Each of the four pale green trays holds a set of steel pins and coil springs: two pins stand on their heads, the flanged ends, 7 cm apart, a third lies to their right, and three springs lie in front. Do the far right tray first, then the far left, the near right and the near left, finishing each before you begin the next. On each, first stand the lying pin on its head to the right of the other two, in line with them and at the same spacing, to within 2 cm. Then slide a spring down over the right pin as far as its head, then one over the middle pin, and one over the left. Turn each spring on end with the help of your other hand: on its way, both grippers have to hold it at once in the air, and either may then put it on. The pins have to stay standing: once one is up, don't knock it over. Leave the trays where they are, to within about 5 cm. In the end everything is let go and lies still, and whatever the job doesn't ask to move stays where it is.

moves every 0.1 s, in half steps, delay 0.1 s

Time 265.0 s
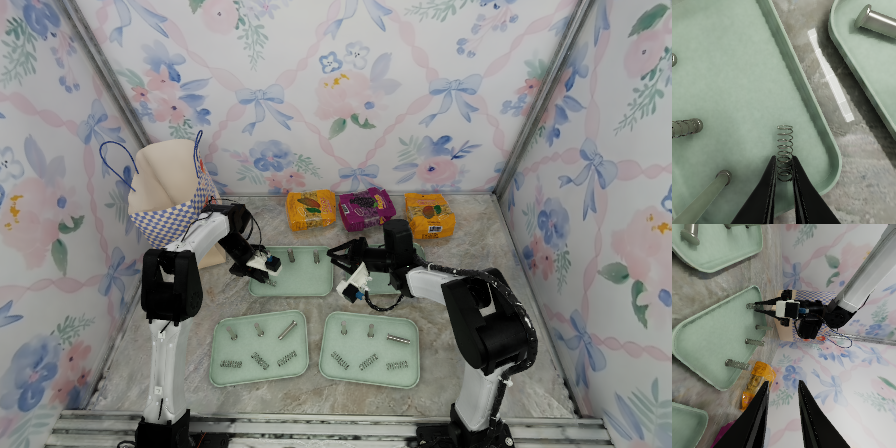C549 R489681377407525527475403503030 L440716380538590481457499410016

L499504498
L499504498
L499504498
L500504500
L499504498
L500504500
L496482487
L492460473
L491442463498496501490
L488424460500494500490
L487422464499478498490
L487430464494464495490
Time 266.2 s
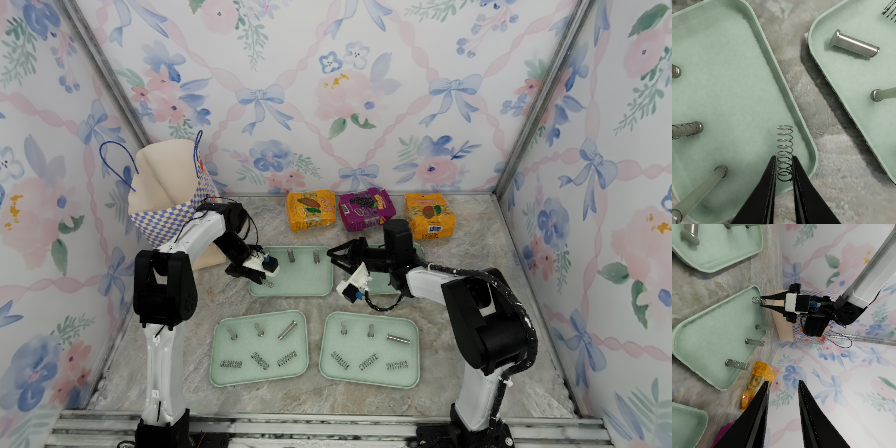C549 R489681377407525527475403503030 L439709376538590481458498409016

L490440466488452495490
L496444472488446493490
L506444479489444493490
L514442483491442492490
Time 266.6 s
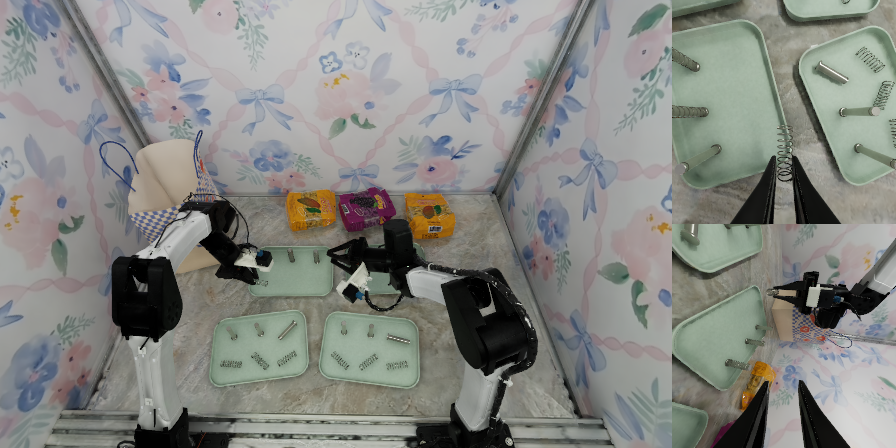C549 R489681377407525527475403503030 L437700370543589484477493403016

L525442494493442492490
L533446498493442492490
L543456506493440490490
L553462509493442490490
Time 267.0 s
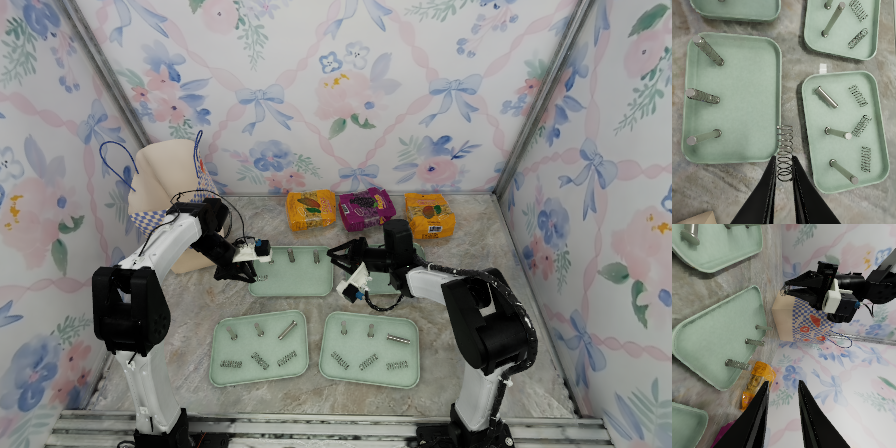C549 R489681377407525527475403503030 L439692367548587491503488401016

L561468517493442490490
L561470523495442489490
L560474526495440489490
L559474528495438491490
